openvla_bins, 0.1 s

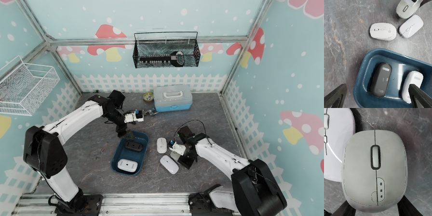R 128 280 740, -7 60 80, 56 -64 53, 59. L -154 117 732, 53 59 62, 9 68 -73, 92. Camera 797, 0 -63 -78

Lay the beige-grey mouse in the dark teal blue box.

124 122 122 123 124 136 49 128 125 126 121 129 120 255
